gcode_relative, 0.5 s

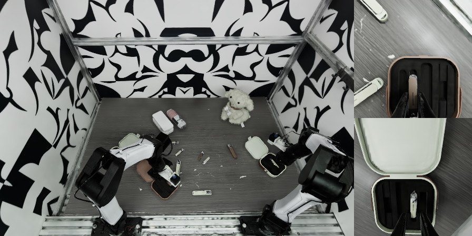R 280 -444 54, 18 17 -97, 56 -83 -4, 18. L 184 107 43, -29 -32 -90, -73 68 -1, 11. Camera -122 67 885, 63 -1 -78, -1 -100 1

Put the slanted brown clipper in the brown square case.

T1 G91 G1 X0.0 Y0.0 Z0.0 A0.0 B0.0 C0.0 S17.4
T2 G91 G1 X-0.6 Y-0.7 Z-1.2 A0.1 B0.0 C-0.3 S0.0
